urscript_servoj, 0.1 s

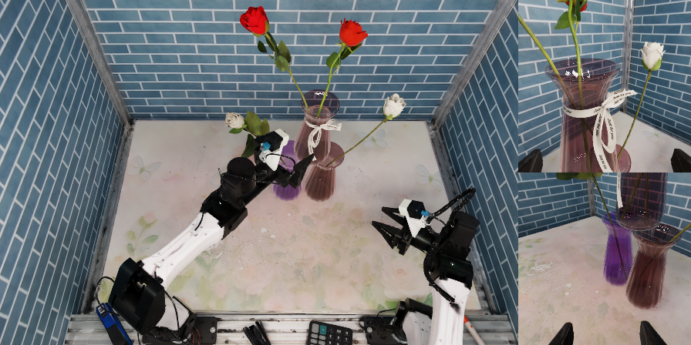R joints -22 39 34 -26 -70 -30, 225 -227 250, 62 76 -18, 77 -63 -1, 46. L joints -38 78 65 17 7 -1, 346 2 392, 69 -72 6, -72 -69 0, 92. Camera -224 94 1158, 54 0 -84, 0 -100 0
servoj([-0.3838, 0.6850, 0.5871, -0.4530, -1.2238, -0.5155]) # right
rq_move(127) # right
servoj([-0.6679, 1.3652, 1.1319, 0.2946, 0.1285, -0.0192]) # left
rq_move(2) # left

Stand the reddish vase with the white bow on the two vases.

servoj([-0.6671, 1.3667, 1.1255, 0.2763, 0.1208, -0.0155]) # left
rq_move(1) # left
